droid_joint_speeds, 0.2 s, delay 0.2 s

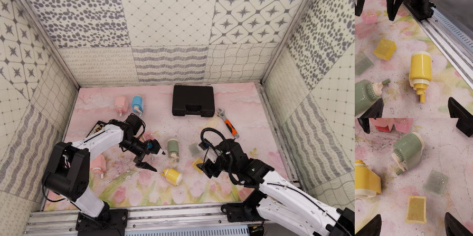R joints 38 48 29 -27 -8 -8, 192 -123 132, 45 54 -71, 76 -65 -1, 76. L joints -24 97 60 -57 54 95, 196 71 125, -36 -74 -57, -90 44 -1, 76. Camera -100 9 906, 55 -3 -84, -5 -100 0

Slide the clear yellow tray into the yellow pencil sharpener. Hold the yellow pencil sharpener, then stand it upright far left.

[-0.04, 0.10, -0.05, 0.15, -0.04, -0.05, 0.19, -0.03, 0.02, -0.08, 0.17, -0.03, -0.10, 0.18]
